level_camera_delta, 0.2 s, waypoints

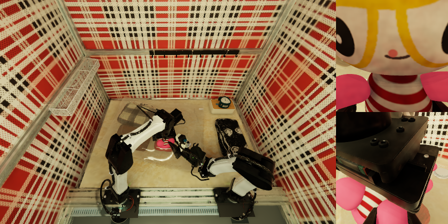R 25 736 378, -70 12 70, 71 6 70, 30. L -29 736 408, -12 98 18, 97 8 21, 86. Camera 892, 0 77 63, 100 0 0

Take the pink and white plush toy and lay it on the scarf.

R498494498501498502470 L499499498499499499501
